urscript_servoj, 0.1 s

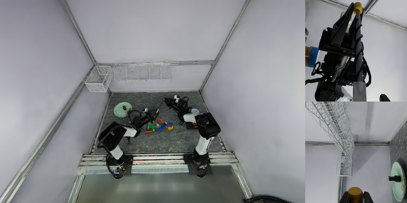R joints 16 107 50 60 -32 95, 457 -83 206, 68 73 5, 0 7 -100, 15. L joints -36 97 30 77 20 -111, 317 5 210, 55 -82 15, 19 30 94, 42. Camera -108 38 889, 62 0 -78, -2 -100 -1
servoj([0.2731, 1.8644, 0.8790, 1.0413, -0.5511, 1.6576]) # right
rq_move(213) # right
servoj([-0.6218, 1.6948, 0.5231, 1.3482, 0.3575, -1.9348]) # left
rq_move(142) # left

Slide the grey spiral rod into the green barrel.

rq_move(255) # right
servoj([-0.6253, 1.7176, 0.5480, 1.3513, 0.3500, -1.9323]) # left
rq_move(140) # left
